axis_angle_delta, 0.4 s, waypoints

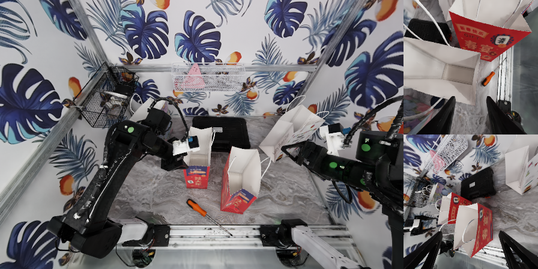R 185 -232 398, 70 40 -59, -5 -80 -59, 94. L 218 125 301, 9 -55 -83, -99 -13 -2, 54. Camera -55 58 798, 63 0 -78, 0 -100 0

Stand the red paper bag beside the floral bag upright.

left position: -0.8 -0.8 0.6; rotation: -0.19 0.46 -0.87 3.4; gripper: 5.3
